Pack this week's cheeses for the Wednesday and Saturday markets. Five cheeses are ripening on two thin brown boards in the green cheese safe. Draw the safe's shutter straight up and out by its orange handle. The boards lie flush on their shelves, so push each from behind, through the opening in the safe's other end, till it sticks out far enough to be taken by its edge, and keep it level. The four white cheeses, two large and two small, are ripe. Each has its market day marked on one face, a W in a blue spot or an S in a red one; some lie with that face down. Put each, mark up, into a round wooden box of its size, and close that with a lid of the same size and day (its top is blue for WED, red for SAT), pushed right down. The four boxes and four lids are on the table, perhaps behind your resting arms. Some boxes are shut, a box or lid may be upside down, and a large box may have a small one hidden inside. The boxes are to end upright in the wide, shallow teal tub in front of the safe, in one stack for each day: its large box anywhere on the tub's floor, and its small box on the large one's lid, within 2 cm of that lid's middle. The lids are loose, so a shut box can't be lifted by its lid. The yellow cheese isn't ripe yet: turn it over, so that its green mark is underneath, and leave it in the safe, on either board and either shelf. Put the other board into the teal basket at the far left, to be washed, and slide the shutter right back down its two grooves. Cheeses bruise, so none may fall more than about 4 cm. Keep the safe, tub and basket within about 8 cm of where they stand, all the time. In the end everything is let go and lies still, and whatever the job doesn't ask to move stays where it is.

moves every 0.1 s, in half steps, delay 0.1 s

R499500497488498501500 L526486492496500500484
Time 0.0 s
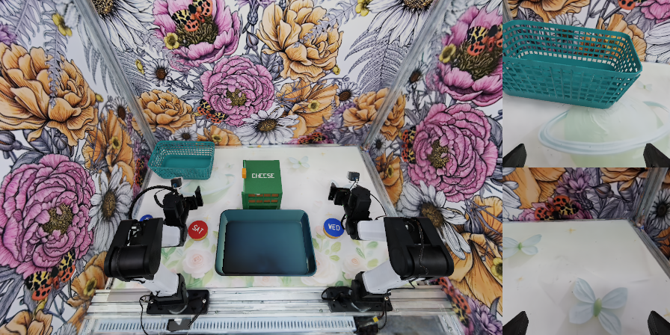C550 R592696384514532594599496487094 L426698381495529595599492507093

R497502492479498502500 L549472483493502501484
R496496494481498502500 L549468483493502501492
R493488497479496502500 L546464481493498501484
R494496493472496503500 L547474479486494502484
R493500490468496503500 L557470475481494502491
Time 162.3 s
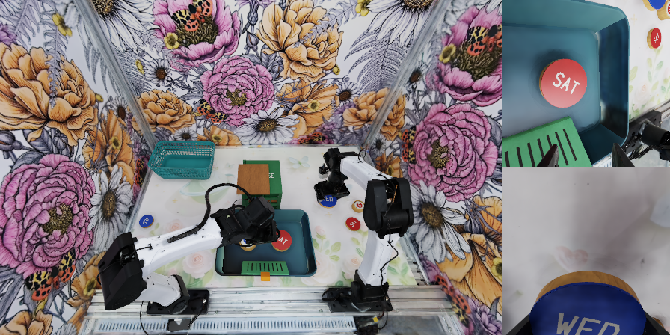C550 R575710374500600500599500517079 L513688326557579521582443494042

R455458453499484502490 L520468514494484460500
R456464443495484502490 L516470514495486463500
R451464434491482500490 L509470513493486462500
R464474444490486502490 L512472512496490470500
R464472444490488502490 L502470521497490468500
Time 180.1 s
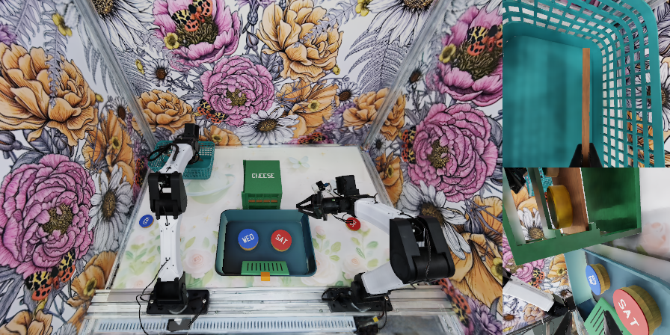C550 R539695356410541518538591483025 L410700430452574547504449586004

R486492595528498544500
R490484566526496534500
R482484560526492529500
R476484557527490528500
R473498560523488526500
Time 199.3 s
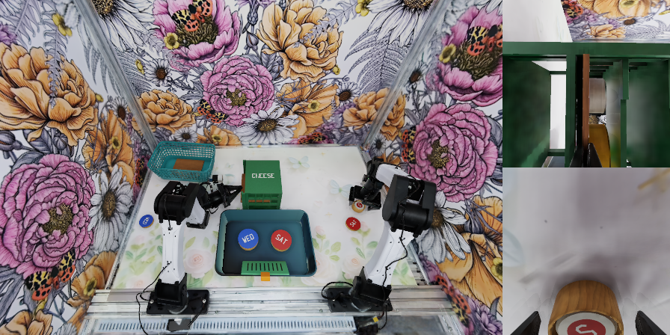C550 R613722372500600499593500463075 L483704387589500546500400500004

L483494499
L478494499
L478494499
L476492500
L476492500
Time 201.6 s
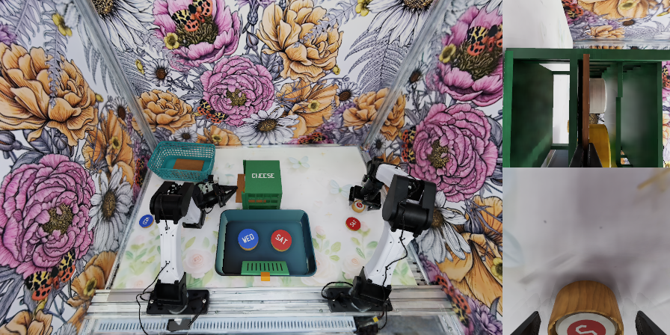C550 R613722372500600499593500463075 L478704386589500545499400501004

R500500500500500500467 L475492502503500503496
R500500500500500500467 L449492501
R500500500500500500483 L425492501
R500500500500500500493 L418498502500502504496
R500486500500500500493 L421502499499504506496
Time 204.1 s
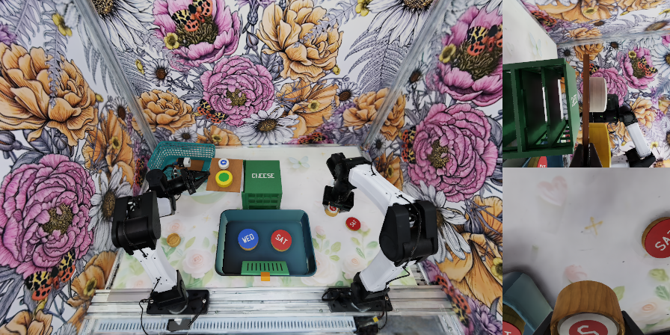C550 R573698355500600497595499468050 L453674383591499542503401490004

R428480454504506502490 L555522510479494493496
R442482463504504502490 L546516510485494495496
R444486464504506502490 L545512512486494496496
R440490464504508502490 L545510512488492497496
R429492457504508502490 L555512510488492497496
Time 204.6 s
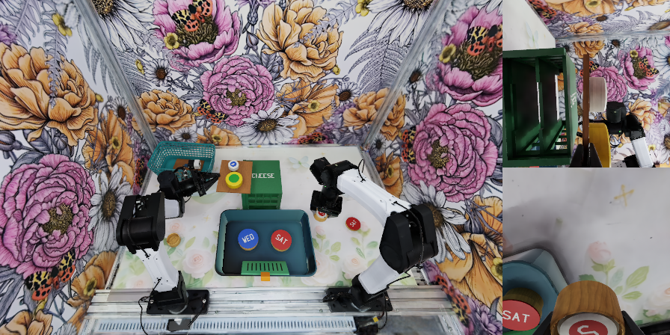C550 R560696348501600497595498468050 L463676382591498542501400494004

R443490465504506502490 L544512509488494497496
R446492469505508502490 L544512509488494497496
R441494466505508502490 L545512512490492498496
R429496463505508502490 L554514511490492498496
R443496472505506502490 L546514510489494500496
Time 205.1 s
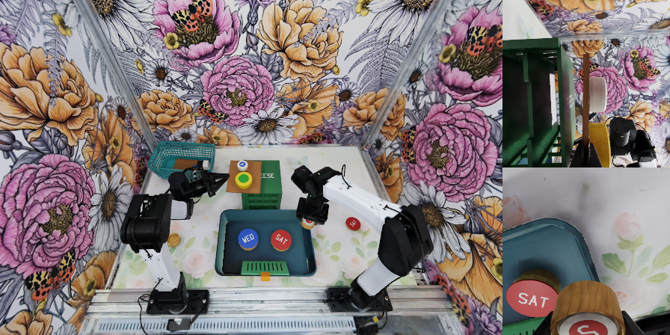C550 R548697341502600496595497467050 L472676381591498542500400495004

R443498476505508502490 L533518510489492500496
R439502479505508502490 L520524514487492499496
R435502479505506504490 L516526514489492500496
R435498484505504504490 L518528515488494501496
R453494496506506505490 L517530512487494501496
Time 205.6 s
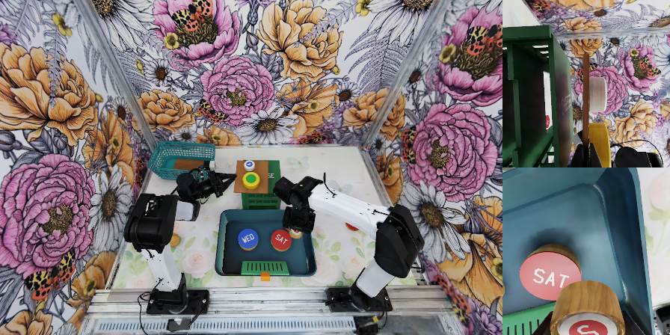C550 R535698333503600496595496469050 L479676381590496543499400493004

R461492500506506505490 L512538512487494501496
R466494498506506505490 L509540513486494502496
R467492496505504504490 L507544514486496502496
R468492499505504504490 L507546514484496501496
R471492500505502504490 L507546514484496501496
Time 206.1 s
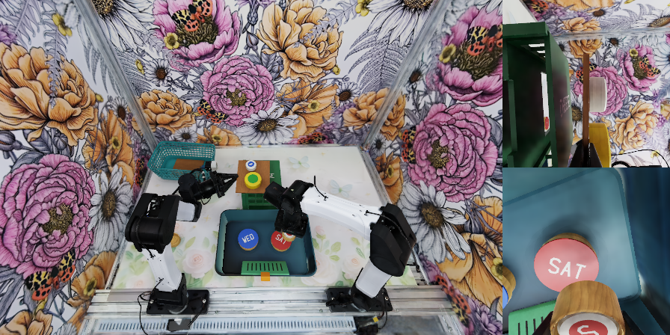C550 R528699331503600497594496467050 L480676381590496543499400493004

R474494499505502504490 L508544512484496501496
R475494497505502504490 L508542510486498502496
R472492498505502504490 L508544510486498502496
R477492503505502504490 L508544512484498501496
R482490505505500504490 L508542510484498501497
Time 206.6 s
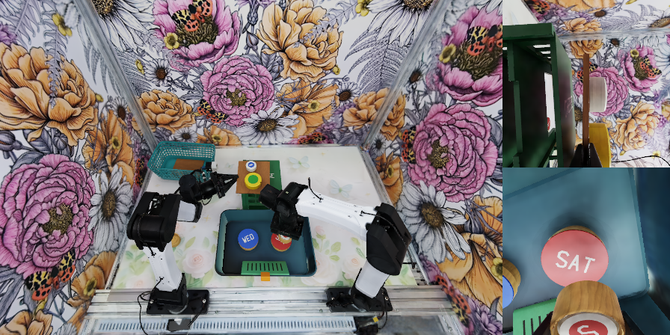C550 R525699329503600497594496466050 L480677381590496544499400493004

R489492506505500504490 L508538510484498501496
R489490504505500504490 L508536510486498502496
R489490504505500504490 L507538510484498501496
R489492504505500504490 L507538510484498501496
R491492505505500504490 L506534511486498502496
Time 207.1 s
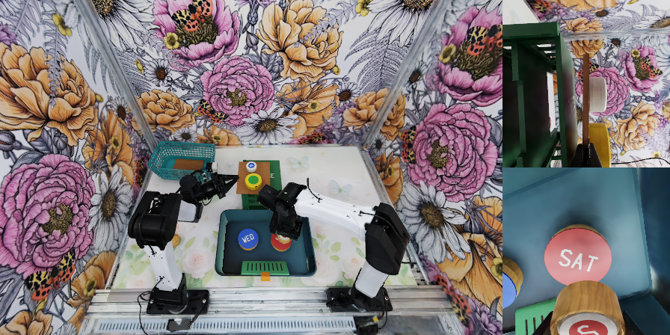C550 R524699329503600497594496466050 L481679381590496544499400494004

R493492506 L503522508488498501496
R496494505 L501512507493498501496
R498494504 L500502504
L500502504
L500502504
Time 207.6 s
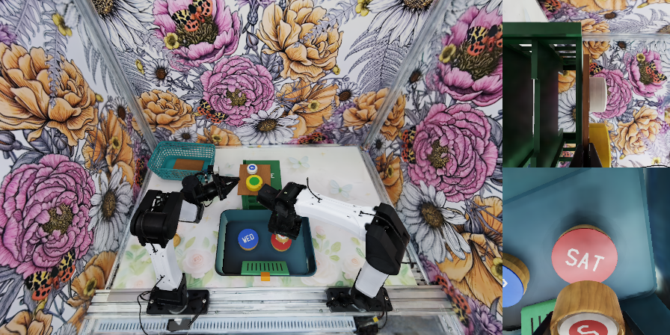C550 R523699330501600498594498466050 L481682382590499544499400499004

hold
hold
hold
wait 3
R504522506 L500500500502500501520
R505546513 L500500500502500501520
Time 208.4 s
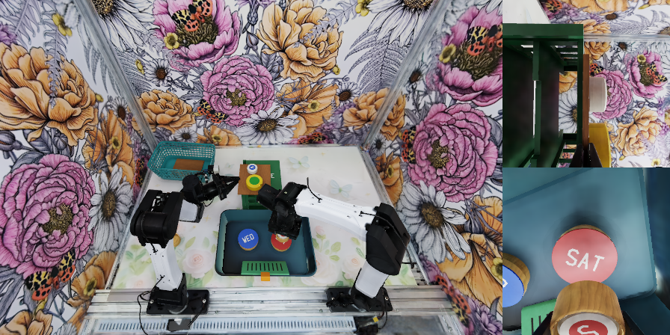C550 R523699330501600499594499466050 L482682382590499545499400500006

R507564514 L500500500502500501515
R508570512
R506566511 L500502496
R503564508 L500502496
R505558504 L488502488
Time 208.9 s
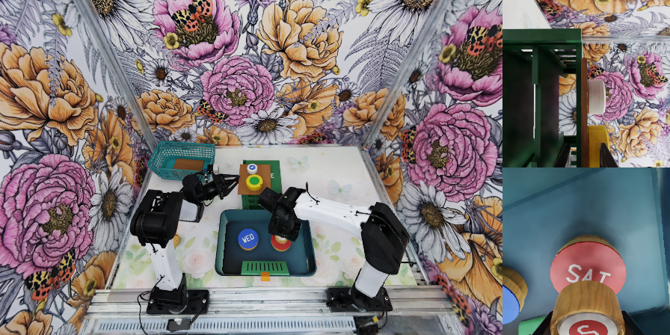C550 R523706331499600501594501465050 L481682383589499546500400499023

R505552502497498497490 L473502481
R508542501495498496490 L449502468
R509534500496498494490 L428500456
R512530499494498493490 L443490461
R512530497494498493490 L452486456504496502500
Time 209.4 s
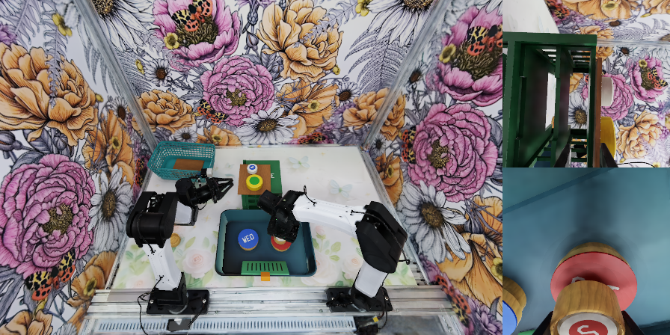C550 R522709332498600502594503465050 L473685380588501548500400503023

R513528495494498493490 L454492451499486506500
R513530495494498493490 L449502444493476515500
R513524495494498493490 L438512452489466519500
R508514497495498496490 L439526459482462525500
R502504501 L439544461474460528500
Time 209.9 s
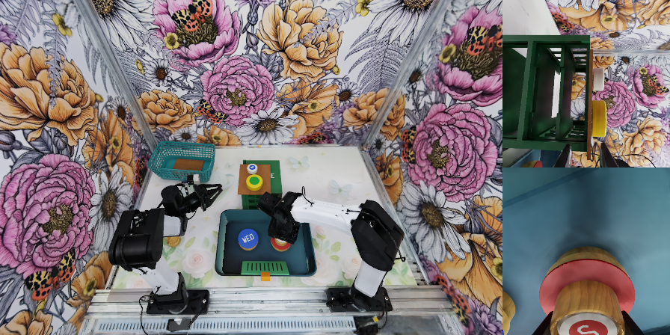C550 R523713332500600500594500466050 L463683371581506558506400503023

L437556460466462531514
L436562458463462534514
L436570453457466536520
L438574448455470537513
L437576445452474538519
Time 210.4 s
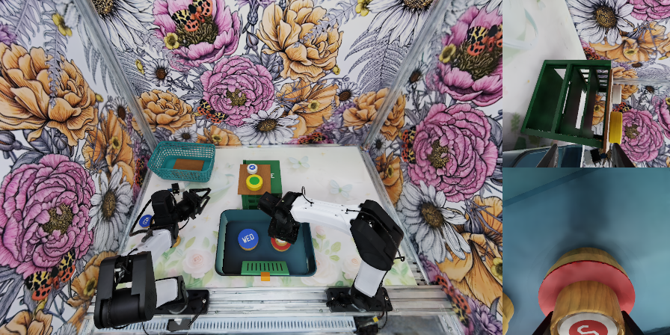C550 R523713332500600499594500467050 L452685365562528573523404517046

L439566446454476538513
L441554447456480539520
L442548445455484541514
L440548444455488541507
L441546442453492540500
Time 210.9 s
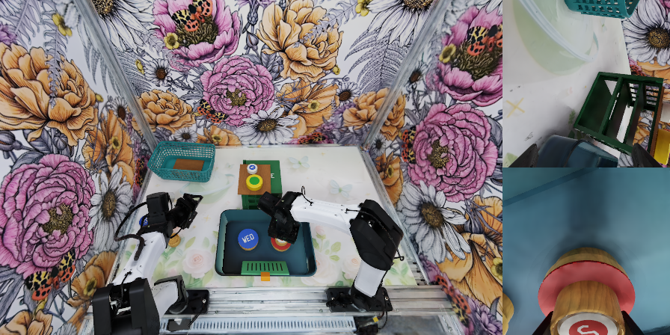C550 R523713332500600499594499467050 L441693358542558570541419542074

L442546439451496539500
L443544437452498538500
L443544437449502536500
L444544435447504535500
L448538437448508533500
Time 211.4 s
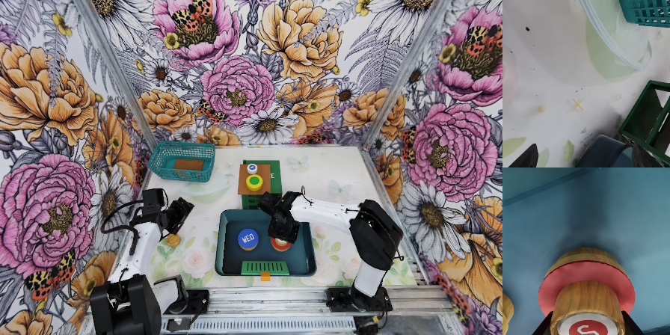C550 R523713332500600499594499467050 L431699351524581553557444560074

L448536435448510531500
L449534433447512529500
L451530434449512525500
L464522444459510519500
L469518448465510515500
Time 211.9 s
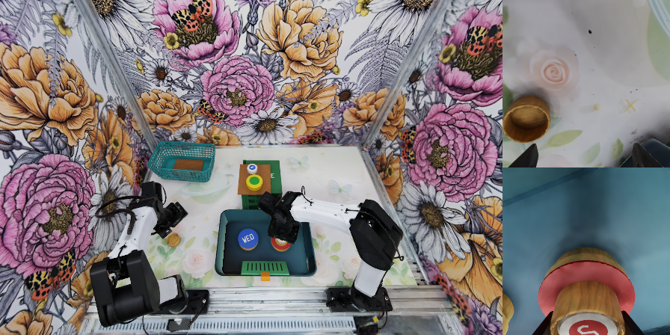C550 R523713332500600499594499467050 L422704344511595528569473567074

L473514453466510513500
L474514455468508512500
L479512460472506509500
L483508464477504507500
L485506465478504505500
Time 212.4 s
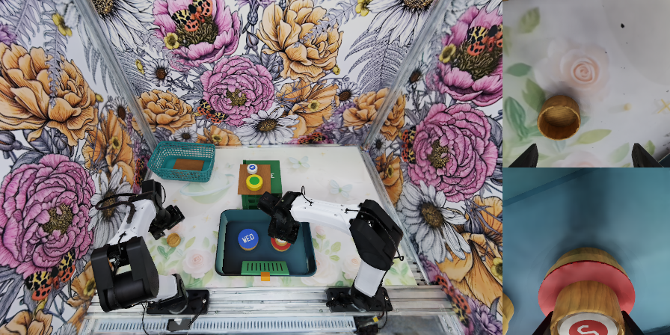C550 R523713332500600499594499467050 L417706340504599514575488565074

L484506467478504505500
L483506464476504504500
L483506464476502504500
L489504466479502502500
L494502471484500501500
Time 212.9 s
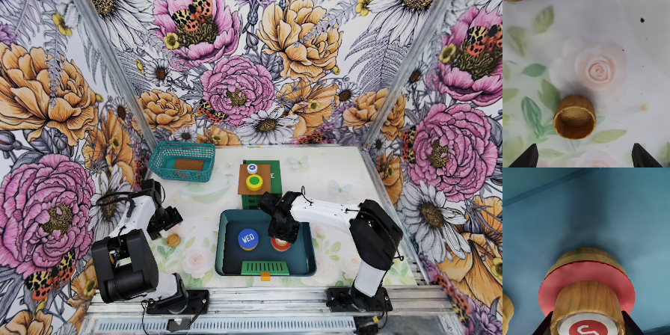C550 R523713332500600499594499467050 L414708339501600506578496562074

L497502472487498501500
L498500475489496500500
L500500476489496500500
L500500476489496500500
L500500480491496500500
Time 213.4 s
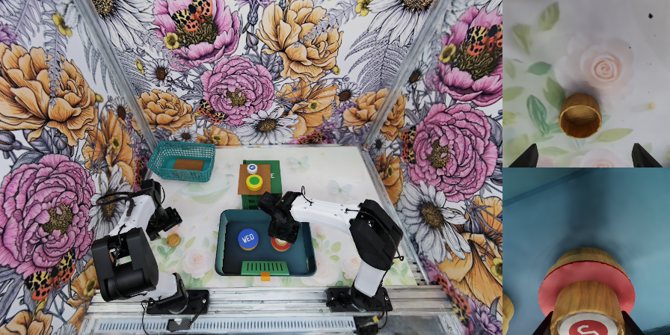C550 R523713332500600499594499467050 L414708337501600503579498562074

L499500487494498499500
L499500493
hold
hold
hold
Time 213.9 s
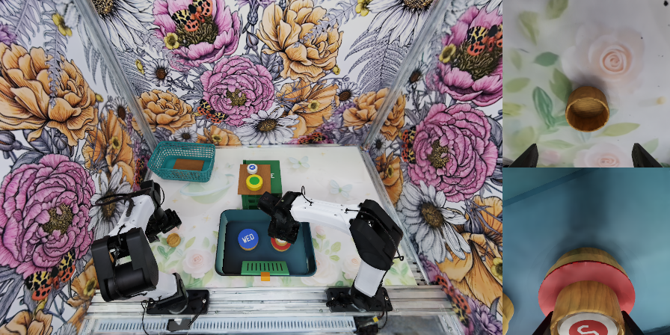C550 R523713332500600499594499467050 L414708335501600499578500563074

hold
R503500499500500500518 L505524498
R503500499500500500518 L511548496
R501500498500500500513 L513566495
R496492500 L513570495
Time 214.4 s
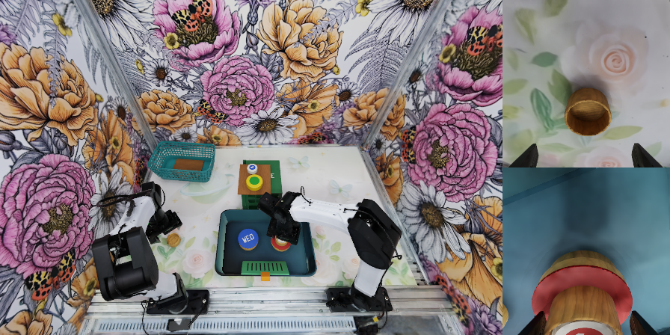C550 R524714332502600498594497466066 L414711334501600498578500563074

R494476499 L508562506
R494462499 L503556512507498503500
R494440499 L501538513508498501500
R493420501 L501522512508500501500
R505402504504500506500 L502510510506500501500
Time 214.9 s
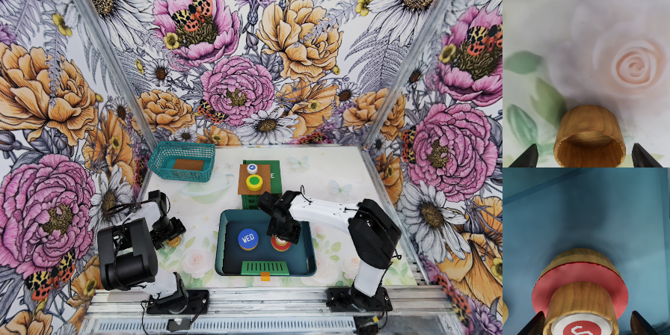C550 R524712332503600498594496466067 L415721333501600497578501563074

R521392503 L505508504
R554416507 L504508500
R576446511499500502500 L505508498
R592470511498500499500 L505508498
R572486502 L505506498
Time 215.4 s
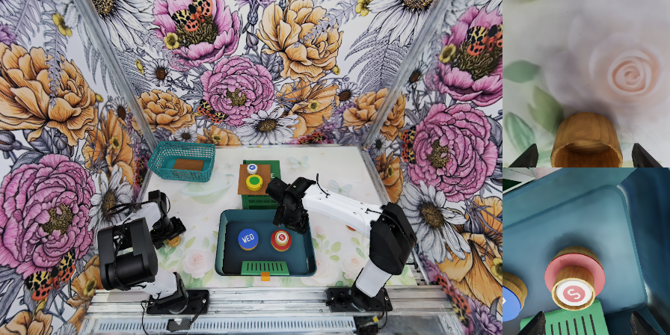C550 R529699335500600500593500463067 L415722334501600499578500563074

R565488501 L504502500
R567486506501494503500
R578484511501494503500
R563484511503496503500
R559488509503492503500
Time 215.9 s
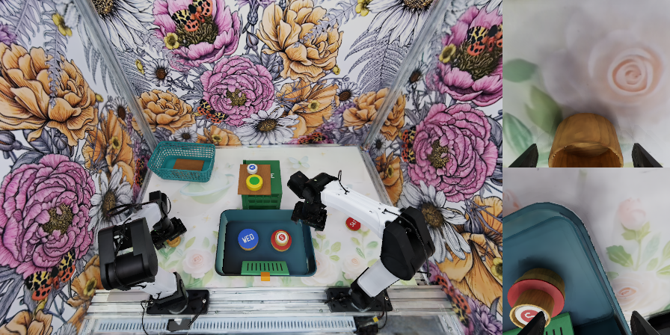C550 R547699339502600498591497459067 L415722334501600499577500563074

R564492509503492503500
R575494514502494505500
R558492513504494506500
R552496515505492504515
R556500517505490504515
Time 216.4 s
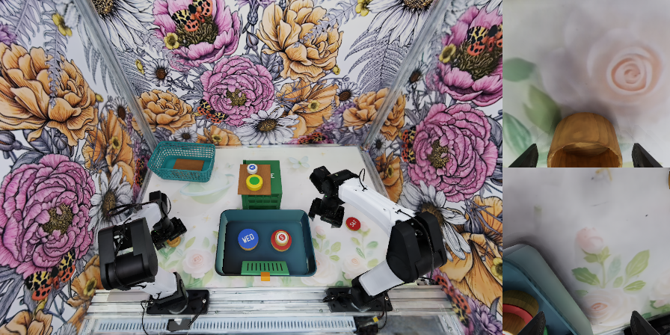C550 R562700342502600496590496457071 L415722334501600499577500563074

R568504520506492505508
R555500519506494505500
R551504519506490505500
R554506522508490506500
R565514525506492505500
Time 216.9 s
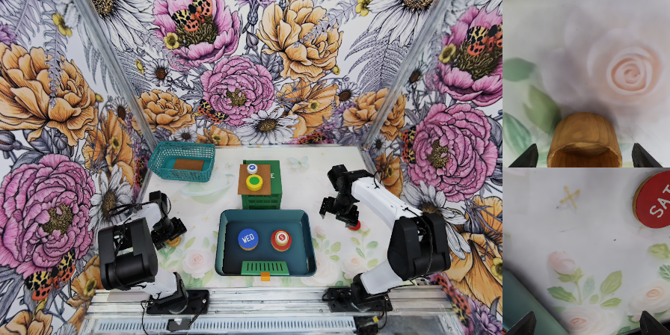C550 R575702345502600496590497457082 L415722334501600499577500563074

R552512521506494505500
R549516522505492504500
R549520522505490504500
R551520523503492503500
R547518521505494504500
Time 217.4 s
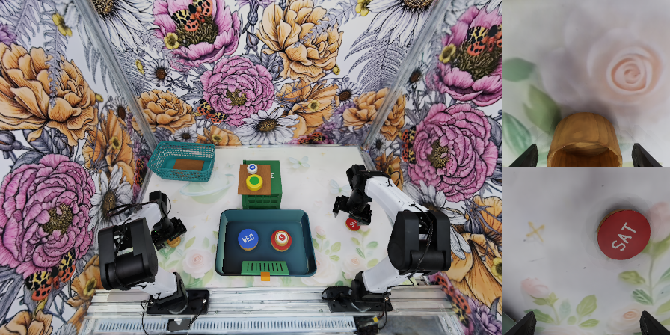C550 R589706348501600497589498455082 L415722334501600499577500563074

R528510520505492502500
R522506519505492502500
R519504517505492502500
R520504518505494502500
R518502519505496502500
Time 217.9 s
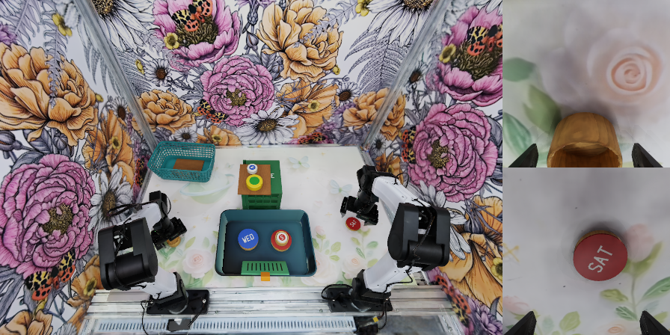C550 R596709349501600496590498456082 L415722334501600499577500563074

R515500520505496502500
R513498519505496502500
R514496522508496501500
R513492524508496501500
R509492524508496501500
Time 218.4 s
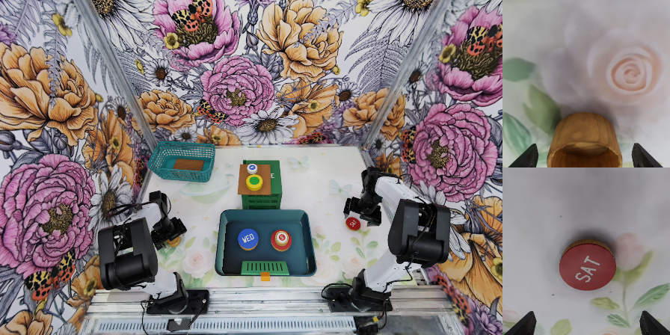C550 R600711349500600495590498456082 L415722334501600499577500563074

R505490522508496501500
R502490521508496501500
R500488520508498501500
R500488520508498501500
R498488519508498501500
